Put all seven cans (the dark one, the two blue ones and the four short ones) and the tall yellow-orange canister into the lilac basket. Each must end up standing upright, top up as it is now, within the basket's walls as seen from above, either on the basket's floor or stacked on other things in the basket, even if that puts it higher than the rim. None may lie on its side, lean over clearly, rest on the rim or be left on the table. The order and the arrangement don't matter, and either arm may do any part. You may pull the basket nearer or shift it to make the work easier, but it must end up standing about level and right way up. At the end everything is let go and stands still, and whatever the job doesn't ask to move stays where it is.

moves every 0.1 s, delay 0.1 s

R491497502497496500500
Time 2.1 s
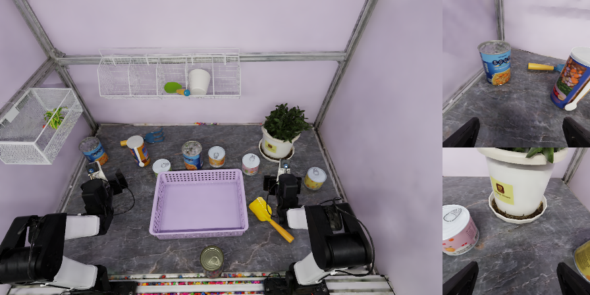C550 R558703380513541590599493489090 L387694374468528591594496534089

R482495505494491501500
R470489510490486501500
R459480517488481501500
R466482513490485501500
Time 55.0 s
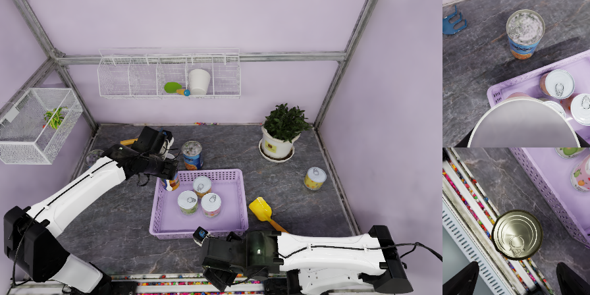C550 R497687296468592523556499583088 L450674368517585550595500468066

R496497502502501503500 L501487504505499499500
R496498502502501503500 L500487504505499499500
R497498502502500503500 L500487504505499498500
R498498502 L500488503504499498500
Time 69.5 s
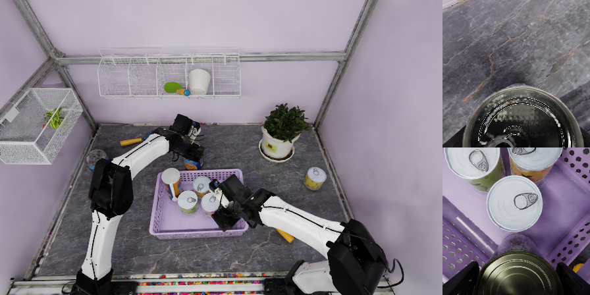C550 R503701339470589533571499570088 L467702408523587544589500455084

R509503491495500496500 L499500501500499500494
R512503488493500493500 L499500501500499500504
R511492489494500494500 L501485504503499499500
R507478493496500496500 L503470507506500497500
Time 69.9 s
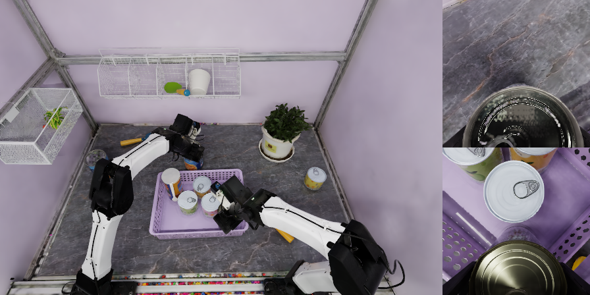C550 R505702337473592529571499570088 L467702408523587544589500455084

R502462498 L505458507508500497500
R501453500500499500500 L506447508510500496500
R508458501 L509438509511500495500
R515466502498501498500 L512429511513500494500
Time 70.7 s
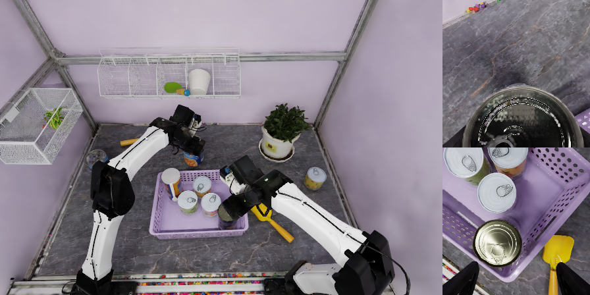C550 R514685341477593528577499564088 L469690406522588543589500454084

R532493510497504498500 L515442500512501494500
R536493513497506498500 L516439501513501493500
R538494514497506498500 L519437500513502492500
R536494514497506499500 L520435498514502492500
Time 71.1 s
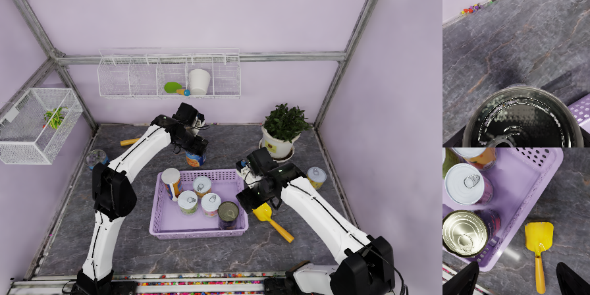C550 R526685345483595527583499556088 L472686402522588541588500452084

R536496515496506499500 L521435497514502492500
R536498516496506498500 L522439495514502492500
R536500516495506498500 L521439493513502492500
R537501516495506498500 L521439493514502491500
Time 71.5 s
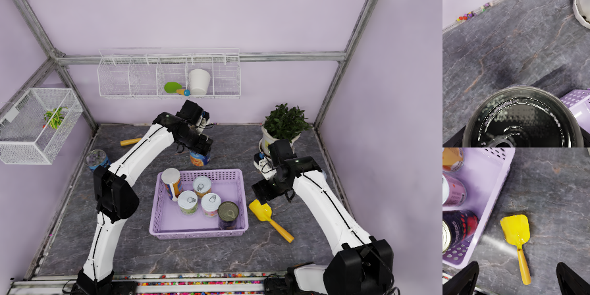C550 R540683350487595527589499546088 L477680399524588541586500449084

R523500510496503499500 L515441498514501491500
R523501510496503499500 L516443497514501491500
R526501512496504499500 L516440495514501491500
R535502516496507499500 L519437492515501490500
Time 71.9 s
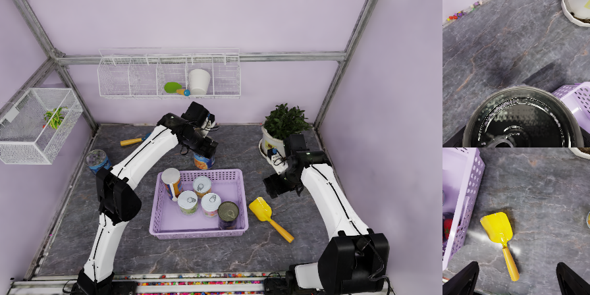C550 R552684355491596525593499537088 L482679394524589539585500447084

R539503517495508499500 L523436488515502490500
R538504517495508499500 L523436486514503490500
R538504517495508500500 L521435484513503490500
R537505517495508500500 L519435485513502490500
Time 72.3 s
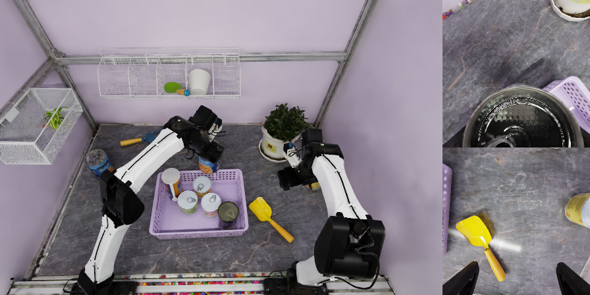C550 R564685360495597523597498526088 L488679389525589537583501444084

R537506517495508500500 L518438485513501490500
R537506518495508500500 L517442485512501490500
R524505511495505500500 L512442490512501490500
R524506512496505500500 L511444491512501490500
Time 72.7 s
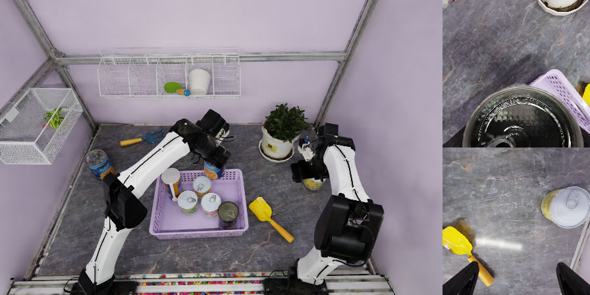C550 R577686366498598521599499514088 L493678382525590535581501441084

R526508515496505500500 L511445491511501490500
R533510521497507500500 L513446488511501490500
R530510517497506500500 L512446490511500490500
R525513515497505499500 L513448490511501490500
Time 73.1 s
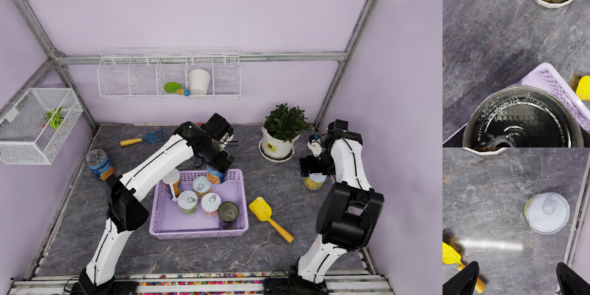C550 R586688371500598520600499506088 L496679377524591533580501439084

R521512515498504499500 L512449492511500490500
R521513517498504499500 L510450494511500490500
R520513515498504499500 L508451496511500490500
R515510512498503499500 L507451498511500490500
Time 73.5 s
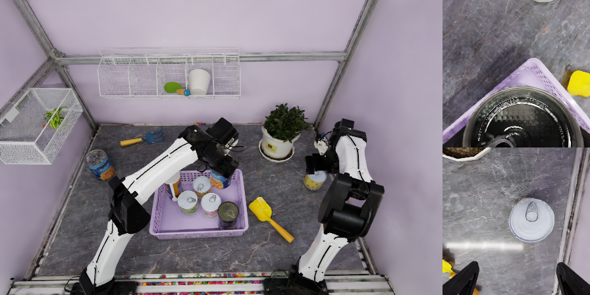C550 R592691375500598518600499502088 L499679373524592531578501438084

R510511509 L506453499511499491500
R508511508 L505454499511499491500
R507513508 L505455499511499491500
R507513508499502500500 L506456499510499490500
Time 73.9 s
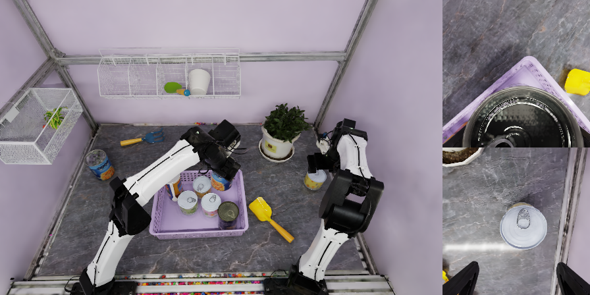C550 R595694377501598518600499500088 L500680371523592531578501438084

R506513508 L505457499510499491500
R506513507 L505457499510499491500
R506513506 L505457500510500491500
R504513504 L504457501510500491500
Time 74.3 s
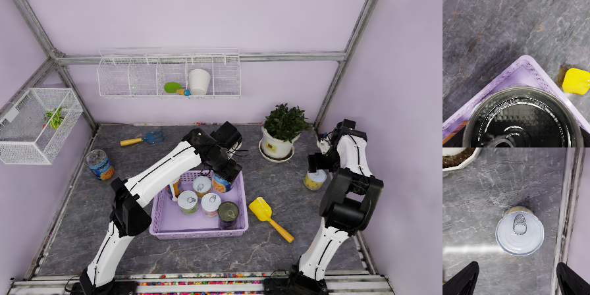C550 R596695379502598519600498499088 L502680370523592531578501437084

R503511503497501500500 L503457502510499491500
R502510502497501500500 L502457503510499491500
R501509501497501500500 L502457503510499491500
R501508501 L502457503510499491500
